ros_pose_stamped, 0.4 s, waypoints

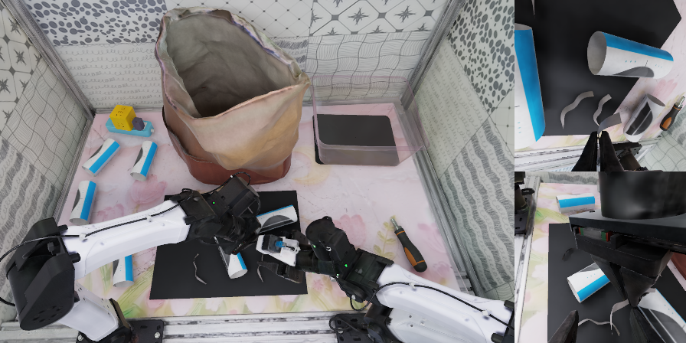R 155 -47 127, 30 82 -48, 95 -25 16, 44. L 200 -20 107, 11 -44 -89, 50 -75 43, 2. Camera -88 -40 850, 54 1 -84, -3 -100 -3
right_pose: {position: {x: 0.1551, y: -0.0465, z: 0.1270}, orientation: {x: -0.656, y: -0.556, z: -0.442, w: 0.254}}
right_gripper: {position: 0.0445}
left_pose: {position: {x: 0.2002, y: -0.0195, z: 0.1070}, orientation: {x: 0.936, y: 0.265, z: -0.007, w: 0.232}}
left_gripper: {position: 0.0022}

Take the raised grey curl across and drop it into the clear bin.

right_pose: {position: {x: 0.1552, y: -0.0467, z: 0.1268}, orientation: {x: -0.657, y: -0.557, z: -0.441, w: 0.253}}
right_gripper: {position: 0.0010}
left_pose: {position: {x: 0.1998, y: -0.0191, z: 0.1069}, orientation: {x: 0.936, y: 0.264, z: -0.007, w: 0.231}}
left_gripper: {position: 0.0001}
